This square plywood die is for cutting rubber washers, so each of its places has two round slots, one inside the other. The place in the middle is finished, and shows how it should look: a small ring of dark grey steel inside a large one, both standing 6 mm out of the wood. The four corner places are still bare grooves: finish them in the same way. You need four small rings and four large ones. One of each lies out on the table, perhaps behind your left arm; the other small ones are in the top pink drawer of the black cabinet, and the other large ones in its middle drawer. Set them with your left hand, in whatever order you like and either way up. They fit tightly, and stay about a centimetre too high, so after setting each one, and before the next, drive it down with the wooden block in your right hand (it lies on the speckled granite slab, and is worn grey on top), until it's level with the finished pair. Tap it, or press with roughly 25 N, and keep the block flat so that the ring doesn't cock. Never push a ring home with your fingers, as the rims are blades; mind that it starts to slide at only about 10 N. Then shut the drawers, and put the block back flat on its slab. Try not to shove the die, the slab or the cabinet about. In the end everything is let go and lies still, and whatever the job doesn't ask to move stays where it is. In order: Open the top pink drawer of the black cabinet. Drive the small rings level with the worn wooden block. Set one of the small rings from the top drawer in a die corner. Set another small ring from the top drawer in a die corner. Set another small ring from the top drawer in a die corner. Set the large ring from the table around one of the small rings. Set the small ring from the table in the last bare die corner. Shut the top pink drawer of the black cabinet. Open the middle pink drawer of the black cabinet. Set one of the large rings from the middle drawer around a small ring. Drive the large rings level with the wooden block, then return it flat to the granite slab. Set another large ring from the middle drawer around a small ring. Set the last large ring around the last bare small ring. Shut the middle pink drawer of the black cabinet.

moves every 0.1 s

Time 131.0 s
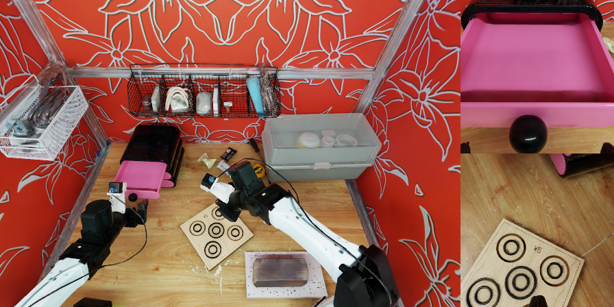C549 R487670347442573536545491589000 L416679355505546589600500495092

R469481532507509512500
R468480534507510513500
R462478538508511514500
R469482531507509512500
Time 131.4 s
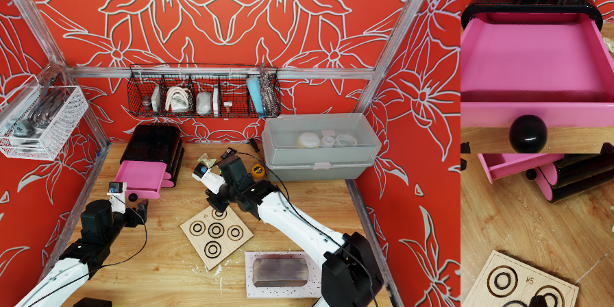C549 R479668355439567543551492585000 L416679355505546589600500495092

R470481531507510512500
R468478533508511513500
R462475538509512515500
R470480531508509513500
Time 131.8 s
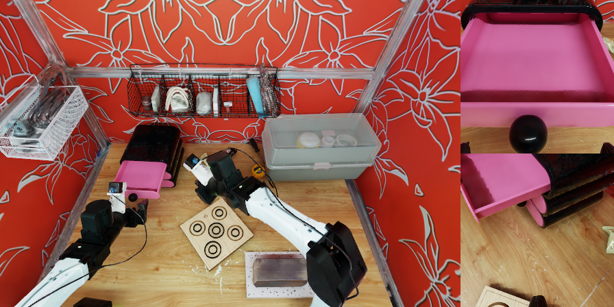C549 R470665363437559550558494581000 L416679355505546589600500495092

R471480531507510513500
R470478534508511515500
R464475537509512516500
R461478538509512517500
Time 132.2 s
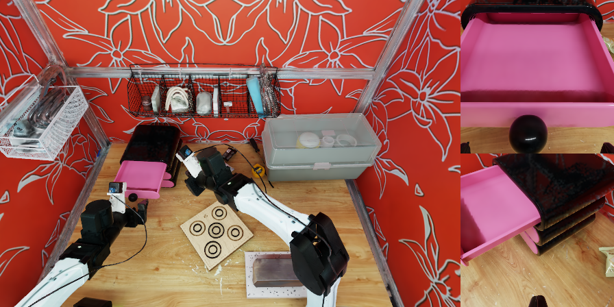C549 R461662371436551557565496576000 L416679355505546589600500495092

R462480538509513517500
R470482532508511515500
R472484532507509512500
R470485534506506509500
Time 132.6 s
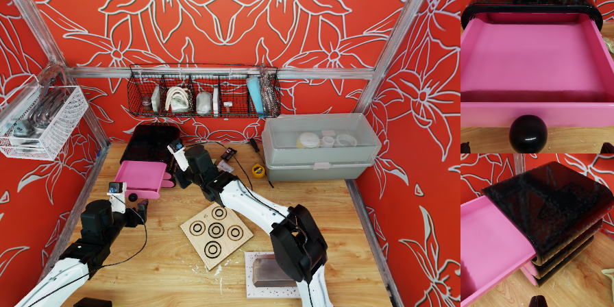C549 R452661380436542564570499571000 L416679355505546589600500495092

R465486538506505508500
R474492528504503506500
R476503524502503503500
R475508526501503502500
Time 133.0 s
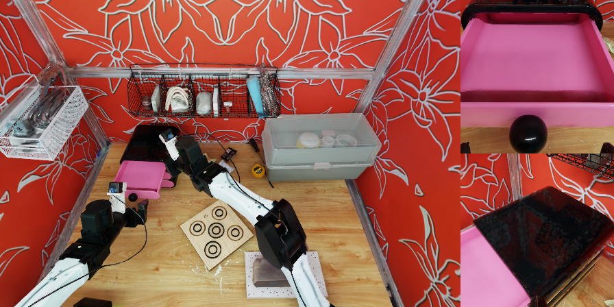C549 R443658390435536567571499570000 L416679355505546589600500495092

R469508531502503503500
R478510522500502502500
R482518517
R485518514
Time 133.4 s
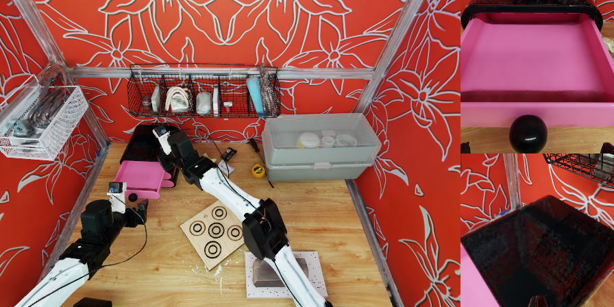C549 R436660397435535567572499570000 L416679355505546589600500495092

R484514515
R489520510
R493524506
R496523503
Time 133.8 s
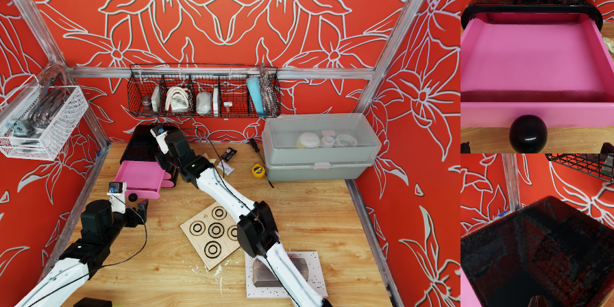C549 R433663400435535567572499570000 L416679355505546589600500495092

R496521503499502500500
R496518503
R496511503
R496513503500502501500
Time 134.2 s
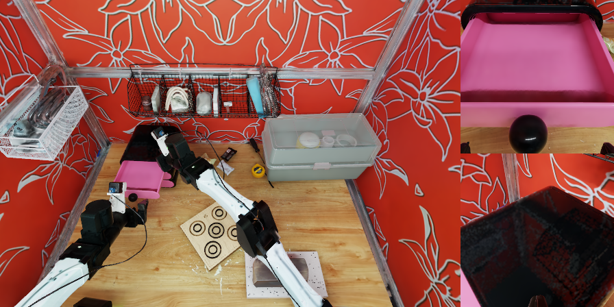C549 R433667400435537567572499570000 L416679355505546589600500495092

R497515503
R497513502500502501500
R497513502
R497506502
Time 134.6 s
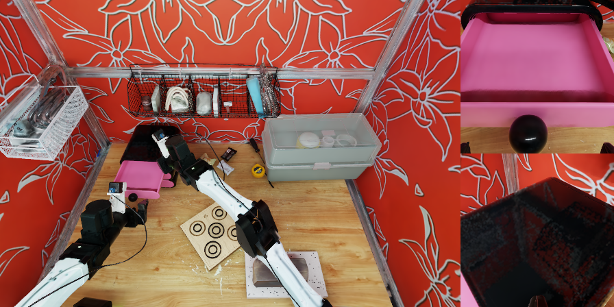C549 R434670400436539566572499570000 L416679355505546589600500495092

R497505502
R497504502
R497504502
R497505502
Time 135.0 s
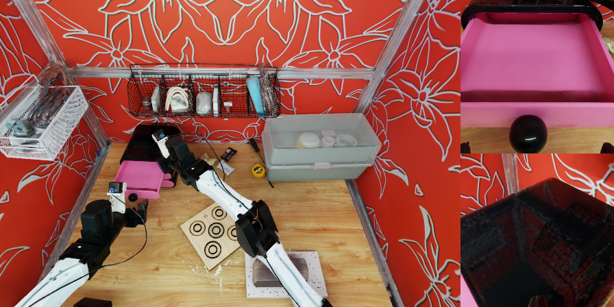C549 R433670400436538567572499570000 L416679355505546589600500495092

R497504502
R498504502
R498504501
R499505501
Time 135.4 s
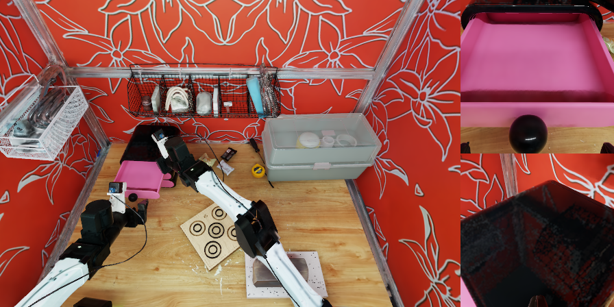C549 R433670400436537568573500569000 L416679355505546589600500495092

R499504501
R500504501
R500504500
R500504500
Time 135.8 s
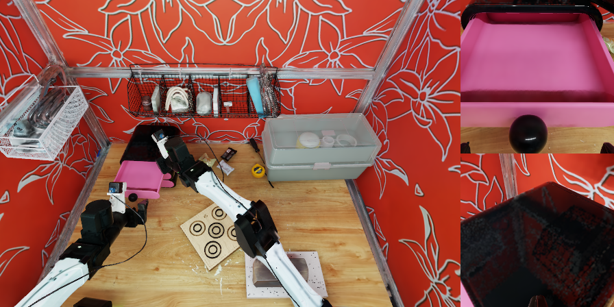C549 R433670401436536568573500569000 L416679355505546589600500495092

R500504500
R500504500
R500504500
R501504500
R501504500
R501504499
R501504499
R502519499496500496500 L500499506
R502534499493500493500 L501500511
R503547498491500491500 L501499516
R505560497489500489500 L501493520
R506560495489500489500 L501484524505500500500
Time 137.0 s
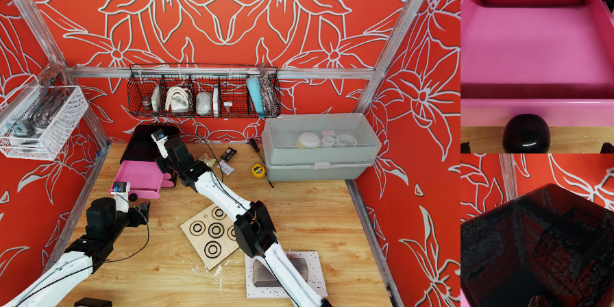C549 R432670401436535568573500568000 L416684357504551586600500495092

R506559495489500489500 L502480526507501499500
R506559495489500489500 L502483534506501500500
R507559495488500489500 L503486541506501500500
R507559495488500489500 L503488548506501500500
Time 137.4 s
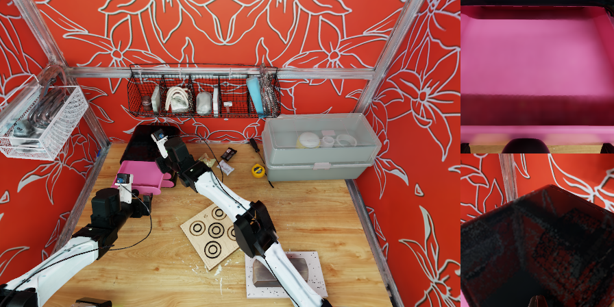C549 R432670401436534568573500568000 L416684365505551586600499495092

R507559495488500489500 L503487552507500500500
R507557494489500489500 L502484539507500500500
R507557494488500488500 L502484540507500500500
R507557494488500488500 L502485543507500500500
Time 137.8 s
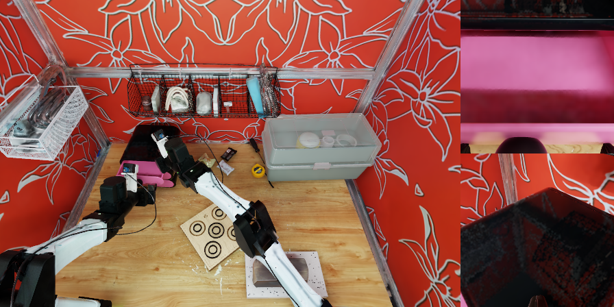C549 R432670402435533569573500568000 L417685376505551586600499494092

R508557493488500487500 L501485537507500500500
R508557493488500487500 L501486535506500500500
R508557493488500487500 L501488532505501500500
R508557494488500487500 L501488535505500500500
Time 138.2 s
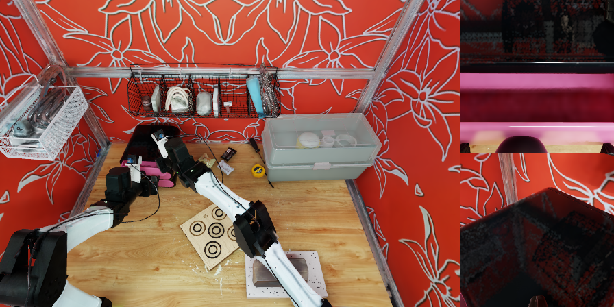C549 R432670402435533569573500568000 L418685386505550586600499494092

R508557493488500487500 L501488532505500501500
R508557493488500487500 L500488522505500501500
R508557493488500487500 L500488515505500501500
R508557493488500487500 L500489511505501500500
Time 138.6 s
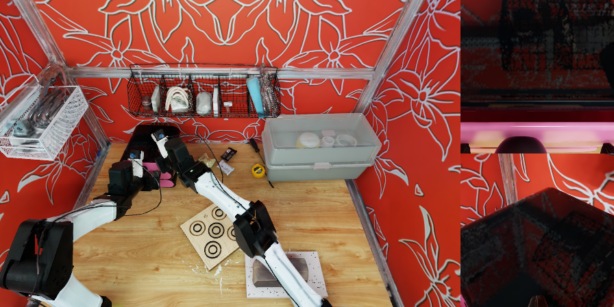C549 R432670402435533569573500568000 L418685390505550586600499494092

R508557493488500487500 L500489510505500500500
R508557493488500487500 L500489510505500500500
R508557493488500487500 L500489510505500500500
R508557493488500487500 L500489509504500500500
R508557493487500488500 L500489508504500500500
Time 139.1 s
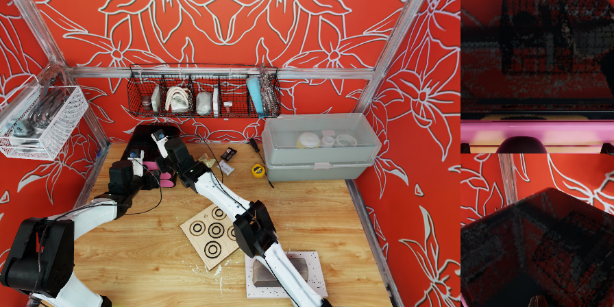C549 R432670402435533569573500568000 L418684391505549587600499494092

R508557493487500488500 L500491505503500500500
R508557493488500487500 L500495503
R508557493488500487500 L500496502
R508557493488500487500 L500496502
R508557493488500487500 L500496502
R508557493488500487500 L500496502
R508557493488500487500 L499496490
R507557493488500487500 L499497478
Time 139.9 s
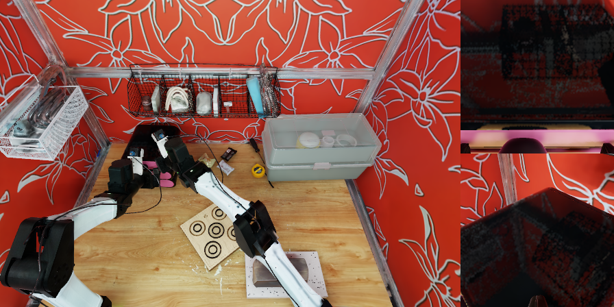C549 R432670402436533569573500568000 L418683392506547588600499494092

R507542493490500490500 L499497464
R507526493492500493500 L498501452
R507527493492500492500 L499508461497500500500
R507519492494499494500 L498526470495500501460
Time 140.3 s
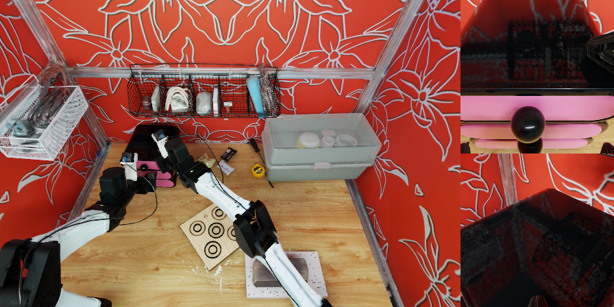C549 R432669402435532569573500568000 L417677384506540591600499494082

R507513492495499495500 L497540477493500501460
R507508492496499495500 L496549477491500501474
R507505492496499495500 L496545480492500501493
R506505493496499495500 L497540484493500501500
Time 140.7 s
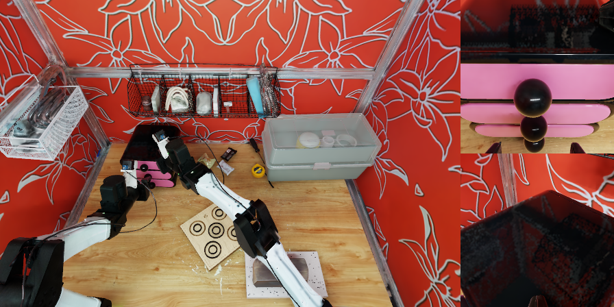C549 R432669402435530570573500568000 L416684381505541591600500495047

R505505494495499495500 L498537486493501501500
R505505494495499495500 L498534488493501500500
R504505495495499495500 L499533487492501500500
R504505495496499496500 L500534486492501500500
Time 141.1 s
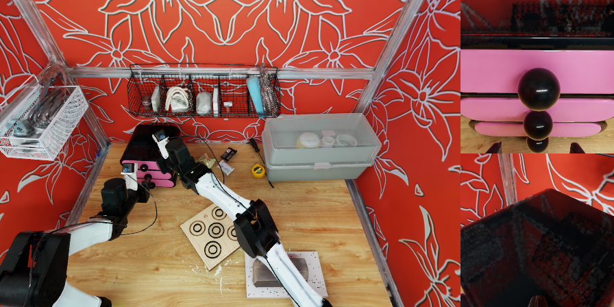C549 R432669401435532569573500568000 L415687382505540592600500495047

R503505496496499496500 L501534485492501500500
R503505497496499496500 L500536485491501501500
R503504497496499496500 L500533485491501501500
R502504497497499497500 L500529485491501501500
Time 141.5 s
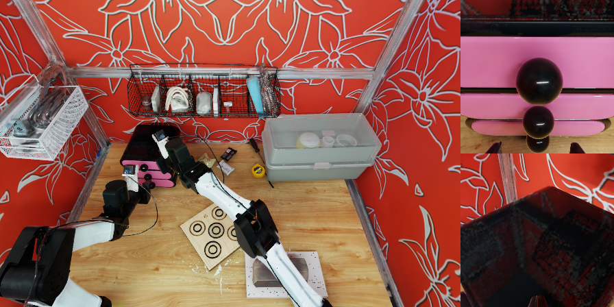C549 R432670401436533569573500568000 L415690382505539592600500495047

R502504497497499497500 L500527484491501500500
R502504497497500497500 L501527483491501500500
R502504497497499497500 L501528483490501500500
R502504497498499498500 L501529483490501500500
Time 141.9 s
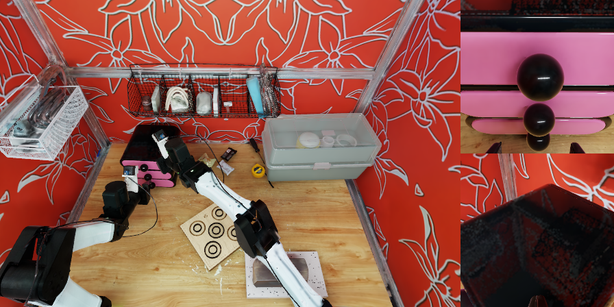C549 R433670401436534569573500568000 L415691381505540592600500495047

R501503498 L501525486491500500500
R502503499 L501518490493500500500
R502503499 L501512494495500500500
R502503499 L501507497497500500500
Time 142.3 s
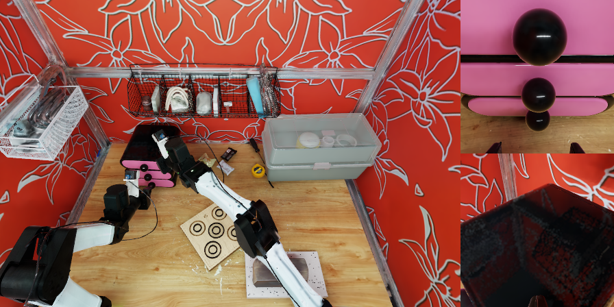C549 R433670401436535569573500568000 L415696378505545589600500494047

R501503498 L501504498
R501503498 L501502499
R501503498
R501503498
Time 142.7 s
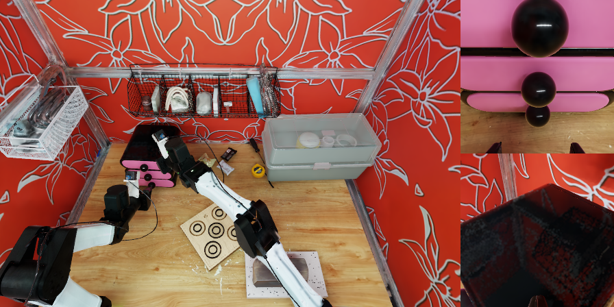C549 R433670401436535569573500568000 L415696378505547588600500494047

R501503498
R501503498
R501503499 L500499510
R501503499 L501499520
R501503499 L502497529
R501503498 L503490535503501500500
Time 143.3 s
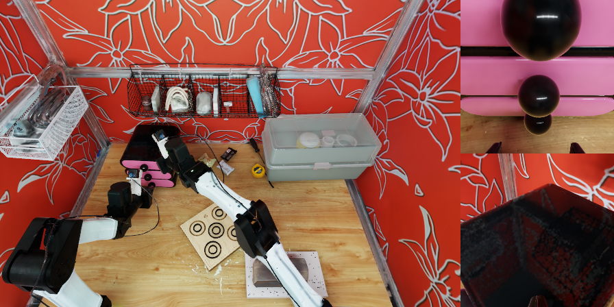C549 R433670401436535569573500568000 L415699382505549587600500494047

R501503498 L502488532504501500500
R501503499 L502489528
R501503499 L502492518
R501503498 L502492511
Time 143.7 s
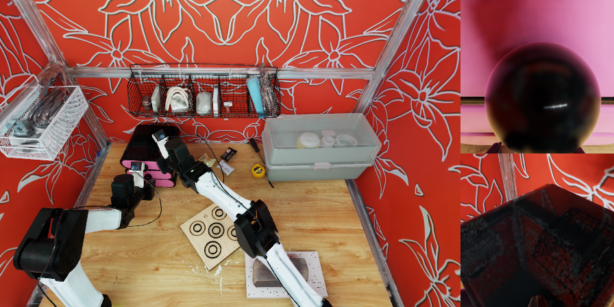C549 R433670401436534569573500568000 L415698389505547588600500494047

R501503498 L501492507
R501503498 L501492506
R501503499 L501492506
R501503499 L502491507
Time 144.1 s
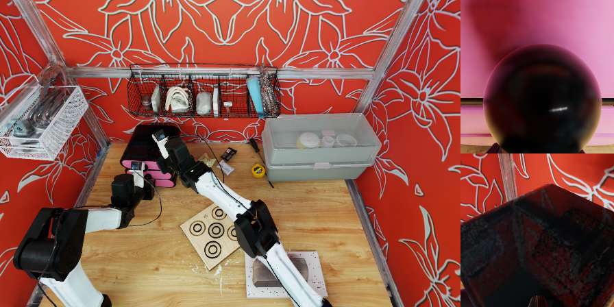C549 R433670401436534569573500568000 L416698389505547588600500494047

R507516503497502496500 L501492506502500500472
R513530508495504493500 L501495504501500500472
R512529507495504493500 L500499501500500500486
R516540509493505491500 L499499501500500500489
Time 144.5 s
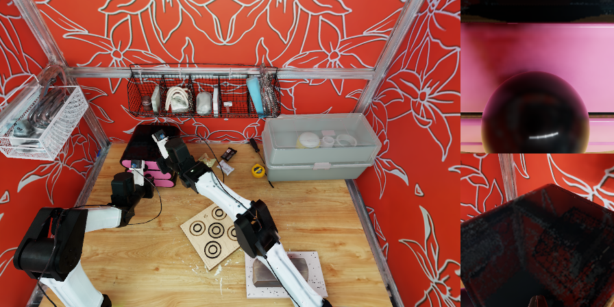C549 R433670401436534569573500568000 L416697391506546588600499494030

R521552512492507489500 L499499501500500500489
R520552512492507489500 L500499501500500500489
R520551512492507489500
R520551512492507489500 L500507496
R520551511492507489500 L499515491
R520551512492507489500 L499520484
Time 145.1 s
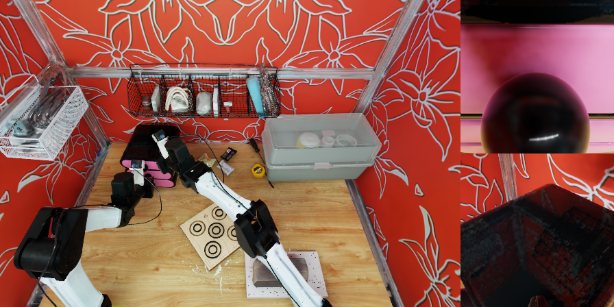C549 R433670401436534569573500568000 L416697391506545589600499494030

R520551512492507489500 L499525478
R520551512492507489500 L498523466496500501490
R520551512492507489500 L497521456492500501490
R520551512492507489500 L497520446488500501490
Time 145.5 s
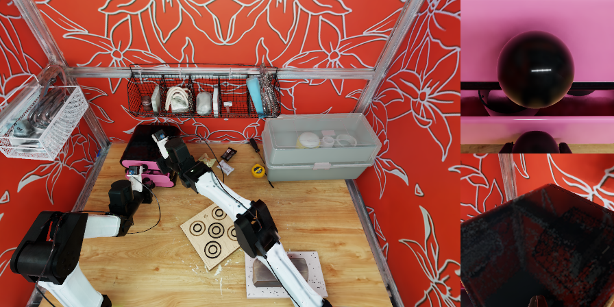C549 R433670401436534569573500568000 L416697384506541591600499494030

R520551511492507489500 L497518442486500501490
R520551511492507489500 L497516441485500501490
R520551512492507489500 L497514441486500501490
R520551512492507489500 L497512442487500501490
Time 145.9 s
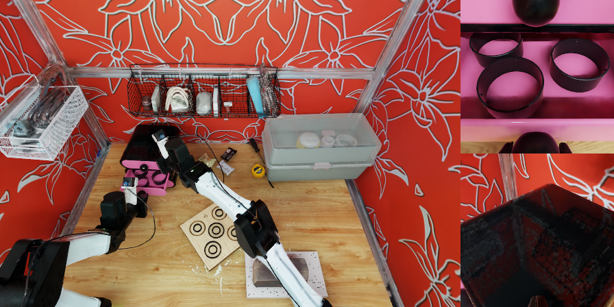C549 R433670401436534569573500568000 L415697369506549587600499494030

R520551512492507489500 L497510443487500501490
R520551511492507489500 L497508448489500501490
R520551512492507489500 L497506452490500501490
R520551511492507489500 L498501467493500500490
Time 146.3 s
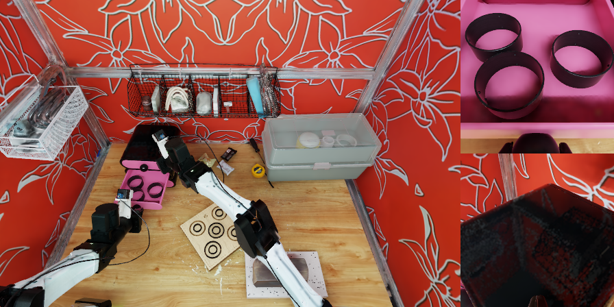C549 R433670401436534569573500568000 L414697355505557582600500494030

R520551512492507489500 L499495481495500500490
R515538506494505492500 L499495491498500500517
R510524501496503494500 L500495496500500500517
R507511497497501496500 L500495498501500500512
